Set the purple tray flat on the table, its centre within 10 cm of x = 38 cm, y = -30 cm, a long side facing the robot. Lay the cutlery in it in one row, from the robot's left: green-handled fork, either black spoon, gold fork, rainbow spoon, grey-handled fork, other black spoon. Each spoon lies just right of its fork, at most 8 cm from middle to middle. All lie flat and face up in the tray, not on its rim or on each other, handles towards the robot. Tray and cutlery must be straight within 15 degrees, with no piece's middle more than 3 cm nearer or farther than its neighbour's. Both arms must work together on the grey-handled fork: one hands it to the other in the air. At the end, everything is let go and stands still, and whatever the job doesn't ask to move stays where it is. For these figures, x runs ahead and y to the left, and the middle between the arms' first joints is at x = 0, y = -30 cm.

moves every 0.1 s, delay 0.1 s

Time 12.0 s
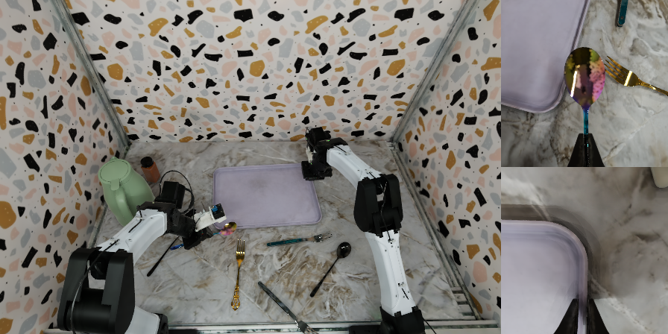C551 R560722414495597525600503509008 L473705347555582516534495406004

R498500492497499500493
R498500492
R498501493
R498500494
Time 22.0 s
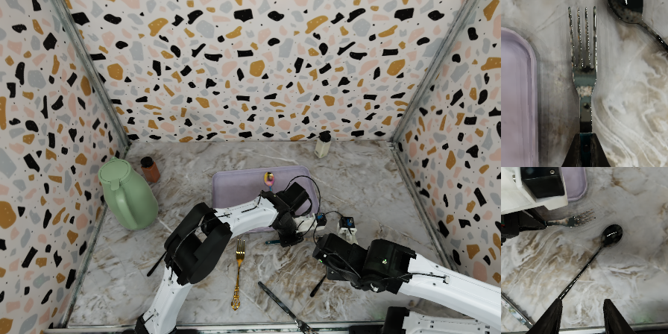C551 R561691321500590544600502495039 L542714347544590498512492401010

L504465508506499495490
L504468509506499495490
L505468510507498494490
L506468511507498494490
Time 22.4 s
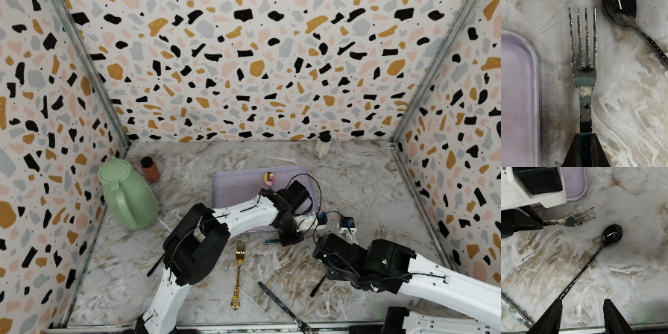C551 R561691321500590544600502495039 L542712347544590498511492401010

L505470511507498494490
L504478509505499495490
L502491506503499498490
L500501504
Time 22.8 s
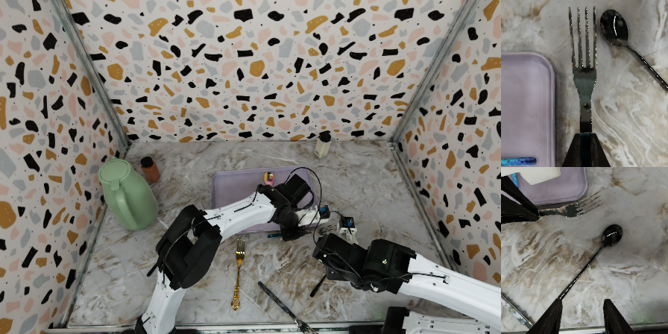C551 R561691321500590544600502495039 L543704349549587502511496401010

L500505502
L500505502
L500504501
L500504501
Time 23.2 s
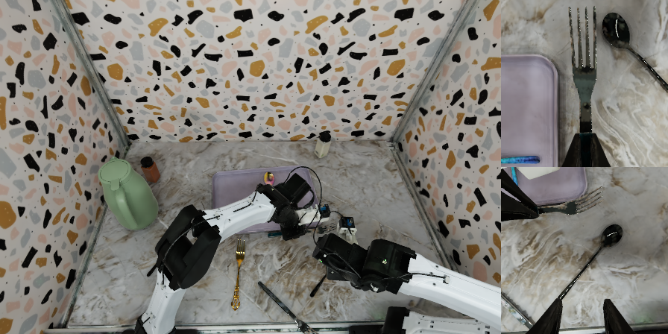C551 R561691321500590544600502495039 L543704349549587503512497401010

L500505500
L500504500
L500504500
L500504500
L500504500
L500504499
L500502499
hold
